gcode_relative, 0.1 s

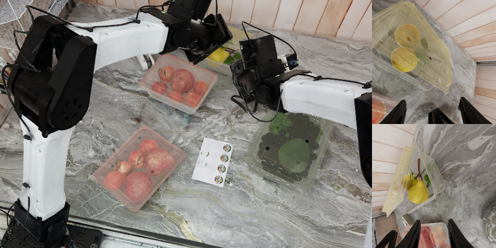R 464 -31 93, 72 23 -65, -50 -48 -73, 38. L 503 40 147, 62 -42 -66, 25 -70 67, 68. Camera -111 6 720, 53 10 -84, 19 -98 1

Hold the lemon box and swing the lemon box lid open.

T1 G91 G1 X0.0 Y0.0 Z0.0 A0.2 B0.1 C-0.1 S38.1
T2 G91 G1 X-0.3 Y-0.5 Z0.0 A0.1 B0.1 C-0.2 S67.2
